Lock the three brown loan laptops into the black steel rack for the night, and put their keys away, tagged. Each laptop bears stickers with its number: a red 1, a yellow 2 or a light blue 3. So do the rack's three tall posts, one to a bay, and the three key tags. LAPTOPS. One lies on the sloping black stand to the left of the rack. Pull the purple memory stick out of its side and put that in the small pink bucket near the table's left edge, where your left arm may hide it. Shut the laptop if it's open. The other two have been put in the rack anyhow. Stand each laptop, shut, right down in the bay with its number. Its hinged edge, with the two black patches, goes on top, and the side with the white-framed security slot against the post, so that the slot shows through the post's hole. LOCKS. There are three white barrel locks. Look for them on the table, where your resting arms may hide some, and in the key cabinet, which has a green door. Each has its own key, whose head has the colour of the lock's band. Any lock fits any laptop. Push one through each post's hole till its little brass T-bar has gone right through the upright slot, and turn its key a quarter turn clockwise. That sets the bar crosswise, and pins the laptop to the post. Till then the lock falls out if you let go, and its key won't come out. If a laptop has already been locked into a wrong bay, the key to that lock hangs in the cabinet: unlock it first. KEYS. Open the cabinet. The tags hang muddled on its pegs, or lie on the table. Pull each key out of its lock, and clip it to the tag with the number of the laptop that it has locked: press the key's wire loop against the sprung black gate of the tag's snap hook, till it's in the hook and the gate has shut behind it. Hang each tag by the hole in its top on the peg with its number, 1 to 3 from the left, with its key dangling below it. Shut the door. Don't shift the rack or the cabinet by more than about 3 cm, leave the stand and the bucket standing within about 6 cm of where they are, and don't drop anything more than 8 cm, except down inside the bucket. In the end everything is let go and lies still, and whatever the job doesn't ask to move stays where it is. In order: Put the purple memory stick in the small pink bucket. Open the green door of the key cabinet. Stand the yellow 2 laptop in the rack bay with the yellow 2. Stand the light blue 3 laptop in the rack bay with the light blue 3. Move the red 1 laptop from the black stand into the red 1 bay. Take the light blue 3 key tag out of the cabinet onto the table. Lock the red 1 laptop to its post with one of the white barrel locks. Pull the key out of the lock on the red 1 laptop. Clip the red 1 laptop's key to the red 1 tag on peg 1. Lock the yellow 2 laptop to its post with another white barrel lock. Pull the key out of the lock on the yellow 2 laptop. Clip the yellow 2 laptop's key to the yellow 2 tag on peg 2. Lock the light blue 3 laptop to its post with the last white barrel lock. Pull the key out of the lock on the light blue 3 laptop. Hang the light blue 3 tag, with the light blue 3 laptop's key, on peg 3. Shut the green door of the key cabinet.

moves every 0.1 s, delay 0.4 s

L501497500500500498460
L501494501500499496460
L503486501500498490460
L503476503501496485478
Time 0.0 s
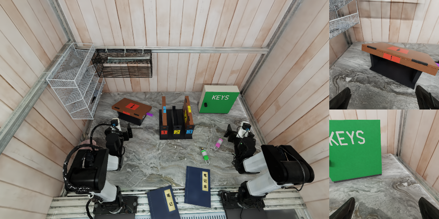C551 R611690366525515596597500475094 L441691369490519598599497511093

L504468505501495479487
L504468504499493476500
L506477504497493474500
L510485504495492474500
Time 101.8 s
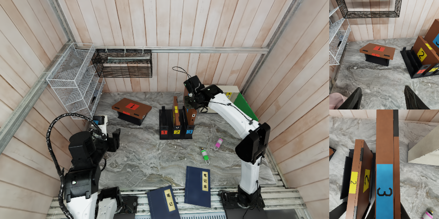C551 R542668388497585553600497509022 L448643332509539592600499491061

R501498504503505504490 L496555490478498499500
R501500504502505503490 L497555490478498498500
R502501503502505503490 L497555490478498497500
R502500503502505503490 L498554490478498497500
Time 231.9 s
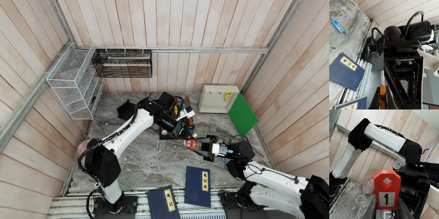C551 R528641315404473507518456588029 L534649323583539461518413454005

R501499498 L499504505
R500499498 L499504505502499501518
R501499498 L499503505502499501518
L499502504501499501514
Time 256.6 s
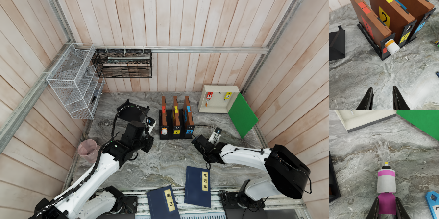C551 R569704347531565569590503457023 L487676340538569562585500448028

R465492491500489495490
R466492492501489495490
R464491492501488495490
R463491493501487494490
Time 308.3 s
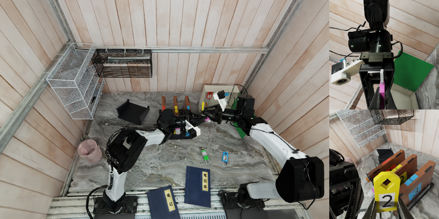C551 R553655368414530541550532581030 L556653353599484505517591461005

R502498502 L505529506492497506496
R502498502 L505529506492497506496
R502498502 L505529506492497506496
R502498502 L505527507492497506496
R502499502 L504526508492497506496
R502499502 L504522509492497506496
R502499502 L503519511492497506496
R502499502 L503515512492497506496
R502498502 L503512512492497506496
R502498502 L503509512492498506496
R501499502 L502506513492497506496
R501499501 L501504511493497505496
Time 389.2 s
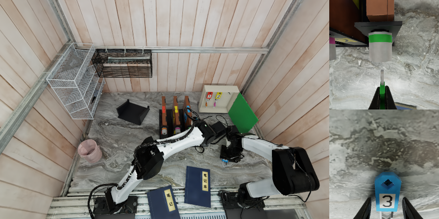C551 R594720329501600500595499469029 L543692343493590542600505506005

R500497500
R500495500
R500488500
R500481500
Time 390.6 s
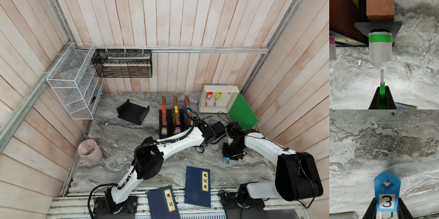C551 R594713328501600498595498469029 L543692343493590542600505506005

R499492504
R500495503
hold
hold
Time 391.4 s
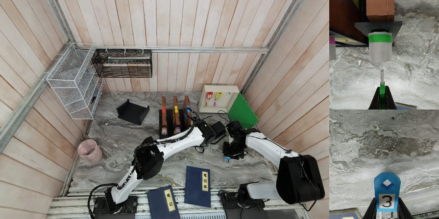C551 R594710329501600500595499469029 L543692343493590542600505506005

R496496500503497502490 L502490501499502496496
R492491500507494503490 L506476503497506492496
R488488499511491504490 L509463504495510488496
R485487496513489505490 L511450505494513483496
R483489494513487506490 L511443503493515482496
R485492496511488505490 L509446498493515483496
R484492498512488505490 L510443496493516482496
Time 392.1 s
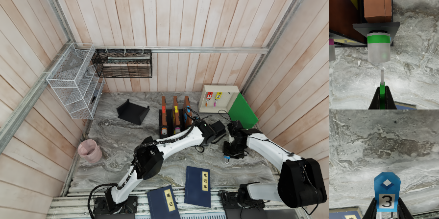C551 R592707330499600507596503472029 L544690345497591541600502503006

R484491499513487506490 L509445493493518482496
R486493500511489505490 L507452492494515485496
R484490501514488506490 L505453491493517483496
R480487502516485506490 L504455488492518482496
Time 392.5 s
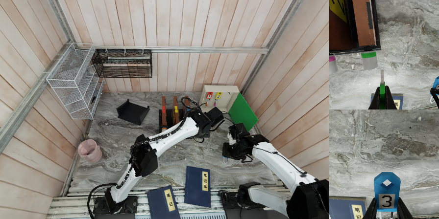C551 R588701328492598520598511483029 L548677348515592535599487493005

R478485501519484507490 L501457486491521479496
R477482502520483508490 L499455485491521477496
R476481503520483508490 L499453482492522475496
R475480504521483508490 L502451481493522474496
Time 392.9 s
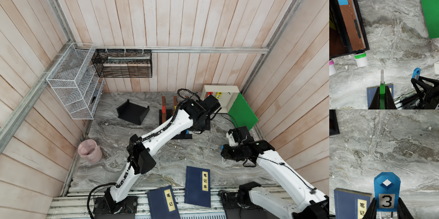C551 R583697326484594532598518495029 L549666349532591527594472482006

R473479505522482508490 L503453480494523473496
R473478505523482509490 L504453481494523473496
R473476506523483509490 L500456479494523472496
R473475506523483509490 L497456477494524471496
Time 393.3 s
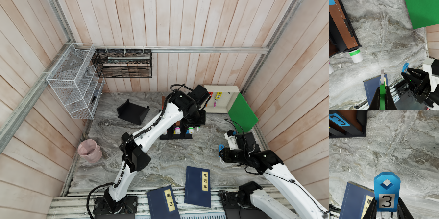C551 R578690325471584545596525515029 L546658347549586512585455473006

R472474506523483509490 L491460472495524470496
R472472506525483509490 L488462469496524469496
R472470506525483509490 L485467467496524468496
R473469506525483510490 L484468468496524467496
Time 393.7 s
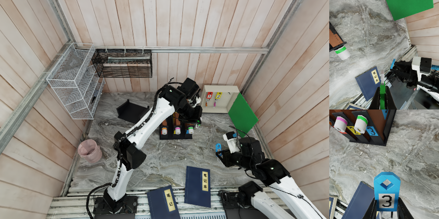C551 R571684323457571555590527535029 L545652345565576495571437467005

R473467506526483510490 L485470470497522468496
R472466505527482511490 L485472471497521469496
R471464503528482511490 L488473473498517473496
R471463503528482511490 L490473475499514477496
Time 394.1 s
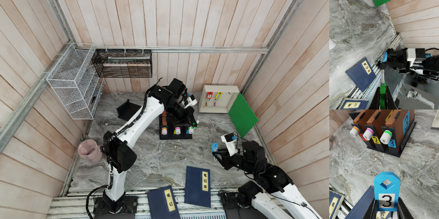C551 R565678323443557559581526553029 L538649339576560477551422464005

R471461501529482511490 L493474479500510482496
R472459501530482512490 L496474483500507485496
R472458500530482512490 L497477486500505488496
R473457499531482513490 L497478488500503489496
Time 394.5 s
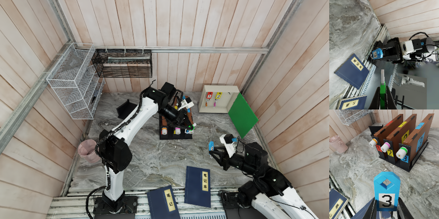C551 R558672322430541558570521569029 L535649335582545464531413462005

R473458498530482512490 L497479489500503490496
R474460496530483512490 L497479489500503491496
R475458495530483512490 L498481491500502491496
R476458493531482513490 L499486493499502493496
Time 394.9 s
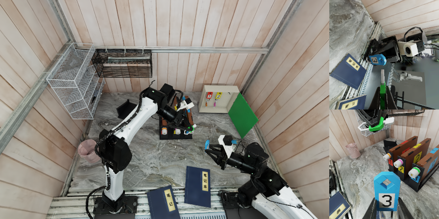C551 R551664322418523553556511582029 L534647333582541461525412460005

R478458493531483513490 L500492496498501496496
R479459491531483513490 L501497500
R481459489530484513490 L501501502
R484461488529486513490 L501502502
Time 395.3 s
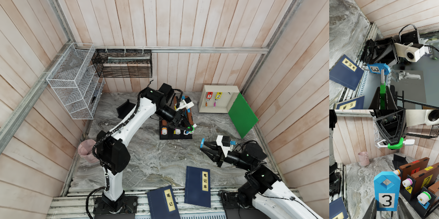C551 R544657322409507542542499591029 L533643330584536460519411459005

R488464488527488512490 L501503502
R493469489522492510490 L501503502
R496471490520493509490 L501503502
R497472491519494509490 L501503502
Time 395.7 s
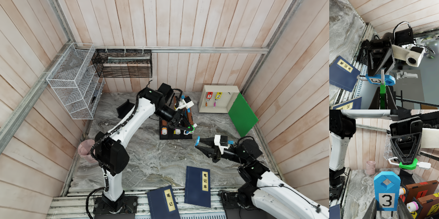C551 R537651321404494527528485595029 L533641330585534459516410460005

R495475493517495508490 L501503502
R495475494516495508490 L501503502
R497476494514496507490 L501502502
R498475495514497507490 L501502501
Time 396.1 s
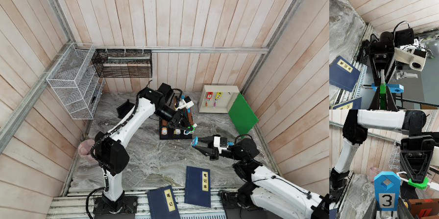C551 R534647320403486517521475595029 L533641330585534459516410460005

R498478495514497507490
R498482496512497506490
R499485497510498505490
R501486496509499505490
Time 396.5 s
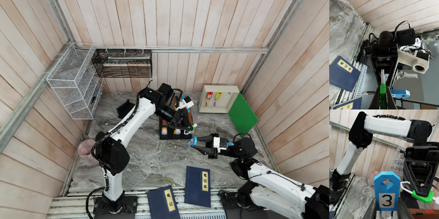C551 R532645319402482512517470594029 L534642330585534459516410460005

R502486497508500505490
R501487498507501504490
R501489498506501504490
R501491499505501503490
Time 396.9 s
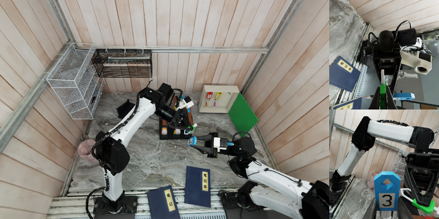C551 R531643319402480508515466593029 L534642330585534459516410460005

R501493500504501503490
R501495501502501502490
R500498501
R500499501
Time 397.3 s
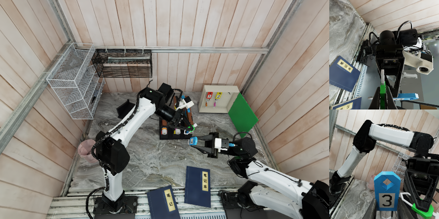C551 R531641318403478507515463592029 L534642330585534459517410460005

hold
R500500502
R500500502
hold
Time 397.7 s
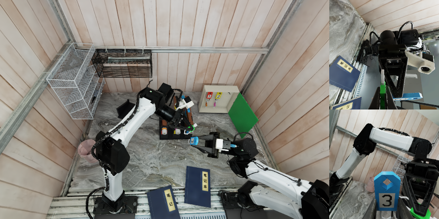C551 R532640317403476506516461590029 L534642330585534459517410461005

hold
hold
hold
hold
L503499500
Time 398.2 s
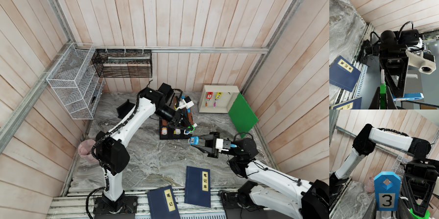C551 R532640318403475507517461590029 L534642331585534459517410460005

L506498499
L512497499
L517495498
L518497497
L517498498
L510500499
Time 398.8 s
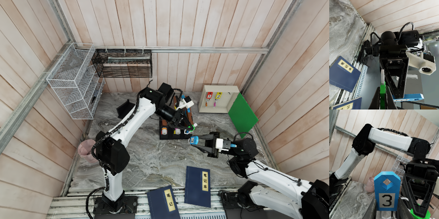C551 R532640318403475508517461590029 L534642331585534459517410461005

L505502497
L501502495
L499498493503500498496
L499493491504500497496
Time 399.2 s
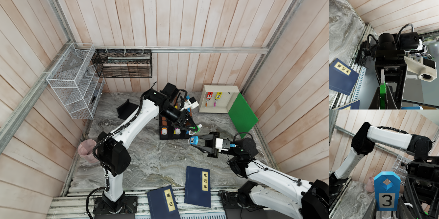C551 R532640318403476508517461591029 L540642329584534458517410461005

L498492491504500497496
L499493491504500497496
L499494492503500498496
L499495492503500498496
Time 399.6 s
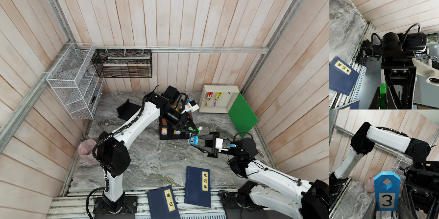C551 R532640318403476508517461591029 L540646328584535458519409463005

L499496491503500498496
L499497490
L499496489
L499494491
